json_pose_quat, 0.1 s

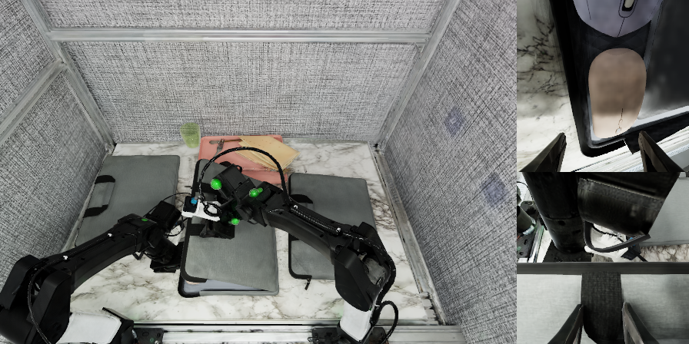R 248 91 188, -2 71 -71, 100 2 -1, 35. L 191 167 50, -6 -31 -95, 3 -95 31, 68. Camera -116 -54 887, 63 0 -78, 0 -100 0
{"right": {"position": [0.248, 0.091, 0.188], "rotation": [0.276, -0.646, -0.660, -0.266], "gripper": 0.035}, "left": {"position": [0.191, 0.167, 0.050], "rotation": [0.158, 0.987, 0.008, -0.031], "gripper": 0.068}}

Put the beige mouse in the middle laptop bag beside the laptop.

{"right": {"gripper": 0.021}, "left": {"position": [0.184, 0.189, 0.092], "rotation": [0.161, 0.986, -0.018, -0.037]}}
